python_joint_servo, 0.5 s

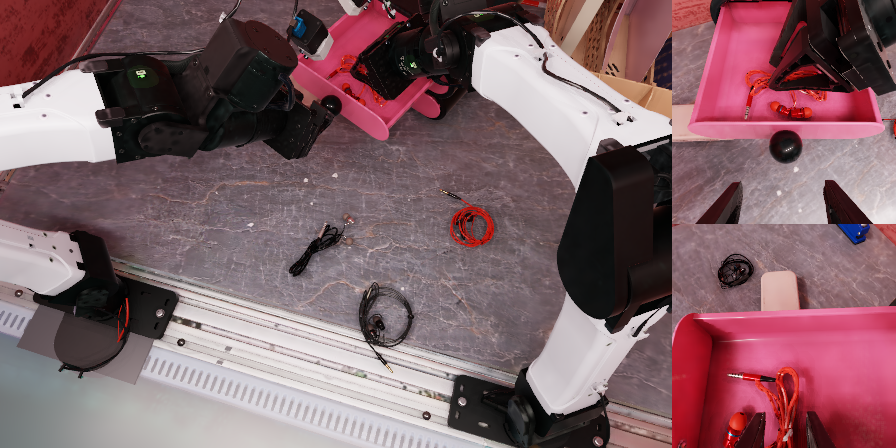R joints 34 108 88 -29 -22 -21, 385 26 159, 30 64 -71, 90 -44 -1, 24. L joints -48 71 54 -27 -18 -16, 274 73 188, 69 -31 -66, -42 -91 0, 52. Camera -89 -65 704, 39 11 -92, 27 -96 0
right.servo_j([0.589, 1.891, 1.544, -0.508, -0.377, -0.375])
right.gripper.move(0.024)
left.servo_j([-0.842, 1.244, 0.948, -0.465, -0.311, -0.287])
left.gripper.move(0.052)

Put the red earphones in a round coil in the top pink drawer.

right.servo_j([0.557, 1.861, 1.793, -0.799, -0.396, -0.400])
right.gripper.move(0.023)
